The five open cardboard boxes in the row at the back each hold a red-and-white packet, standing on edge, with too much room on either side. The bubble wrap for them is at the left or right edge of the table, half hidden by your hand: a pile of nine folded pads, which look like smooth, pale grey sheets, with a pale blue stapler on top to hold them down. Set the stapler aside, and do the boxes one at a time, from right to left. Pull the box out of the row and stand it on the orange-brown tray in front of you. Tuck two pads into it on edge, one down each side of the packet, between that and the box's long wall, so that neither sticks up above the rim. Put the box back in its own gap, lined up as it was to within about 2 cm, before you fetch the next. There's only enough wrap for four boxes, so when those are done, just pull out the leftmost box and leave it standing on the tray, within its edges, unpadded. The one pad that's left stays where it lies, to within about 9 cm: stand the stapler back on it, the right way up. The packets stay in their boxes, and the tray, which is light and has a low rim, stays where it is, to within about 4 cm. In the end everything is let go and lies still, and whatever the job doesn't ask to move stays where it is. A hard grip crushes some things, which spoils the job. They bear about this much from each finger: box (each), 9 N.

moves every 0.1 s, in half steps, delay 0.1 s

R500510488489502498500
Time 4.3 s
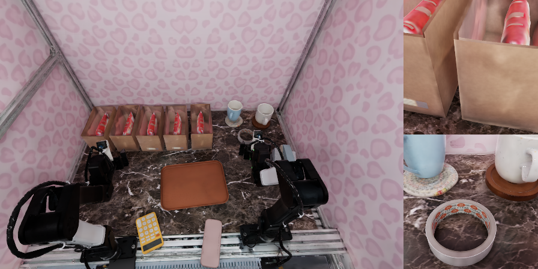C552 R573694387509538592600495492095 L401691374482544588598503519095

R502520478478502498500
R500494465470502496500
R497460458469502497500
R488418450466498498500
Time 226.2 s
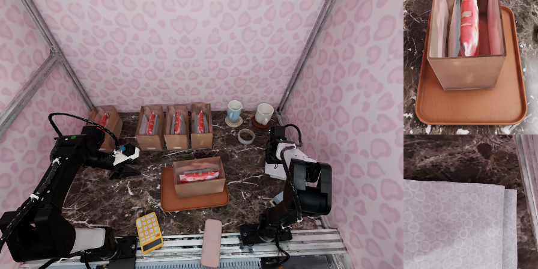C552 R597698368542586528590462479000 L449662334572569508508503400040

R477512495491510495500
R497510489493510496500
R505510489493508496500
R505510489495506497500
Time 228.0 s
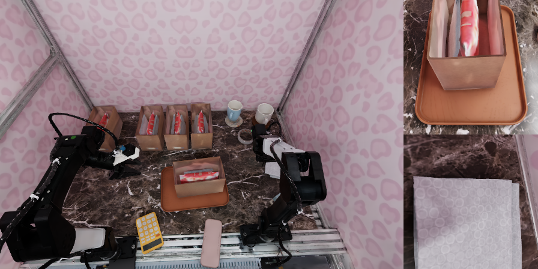C552 R594698368562576520578442477052 L449662334572569508508503400040

R491492511489502407500
R490508513491500419500
R492524509492500434500
R504532505496500457500
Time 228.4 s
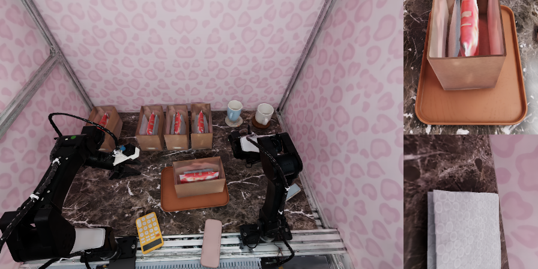C552 R587702372586548518551415485053 L449662334572569508508503400040

R507538504497500475500
R519520500499498486500
R526510504502498492500
R541504495
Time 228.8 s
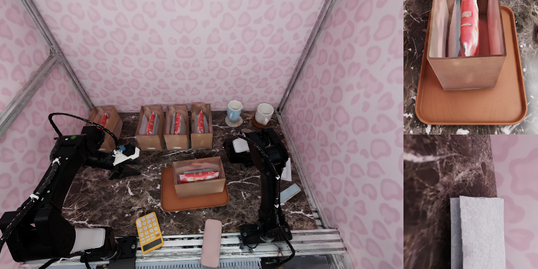C552 R587706374590540518542411486053 L449662334572569508508503400040

R555504482
R560504471494502501500
R555504468491502504500
R533494473489502503500
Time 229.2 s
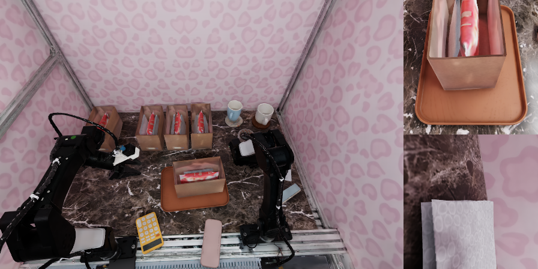C552 R595706371591537518539409486053 L449662334572569508508503400040

R519482477488500504500
R510472483491500504500
R508464484493500503500
R509472482494502501460
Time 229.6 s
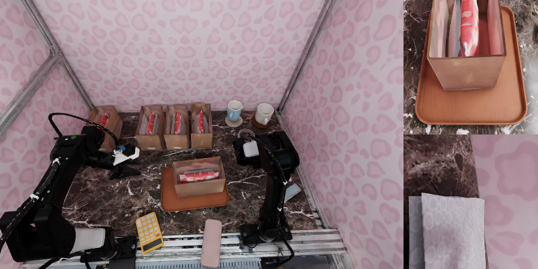C552 R597702371591538517540409487053 L449662334572569508508503400040

R509480485494502501460
R509486485494502501472
R508484486494502501492
R508472484492502502500
